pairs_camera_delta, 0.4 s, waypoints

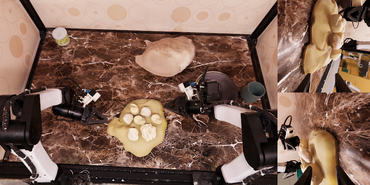R 133 65 863, -84 6 53, 52 35 78, 44. L -150 116 832, 90 31 30, 39 -28 -88, 42. Camera 866, 0 -42 -91

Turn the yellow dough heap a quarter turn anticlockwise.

R: position x=-9 y=+10 z=+7 rotation rx=-2.6 ry=-1.3 rz=+0.1 grip=-1 | L: position x=+3 y=+12 z=+13 rotation rx=-0.6 ry=-0.5 rz=+1.5 grip=+1
